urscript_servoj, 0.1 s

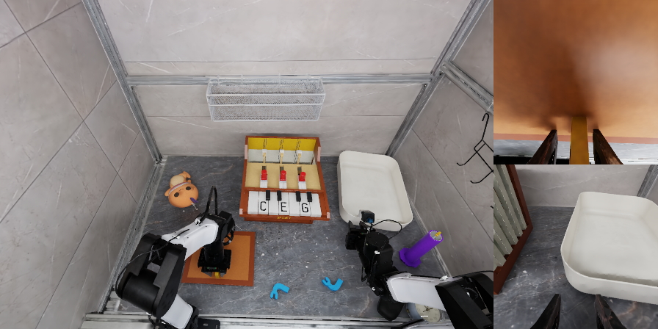R joints 19 82 13 49 19 4, 349 -244 92, 94 -2 -33, 0 -100 6, 35. L joints -18 89 45 -60 3 -19, 170 239 23, -23 2 -97, 3 -100 -2, 35. Camera -102 92 877, 67 7 -73, 8 -100 -2
servoj([0.3305, 1.4367, 0.2288, 0.8488, 0.3291, 0.0635]) # right
rq_move(160) # right
servoj([-0.3093, 1.5480, 0.7860, -1.0443, 0.0452, -0.3364]) # left
rq_move(159) # left

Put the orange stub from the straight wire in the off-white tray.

servoj([0.5116, 1.5764, 0.2000, 1.1003, 0.5267, 0.1214]) # right
rq_move(162) # right
servoj([-0.3079, 1.4726, 0.9056, -1.2111, 0.0523, -0.3332]) # left
rq_move(157) # left
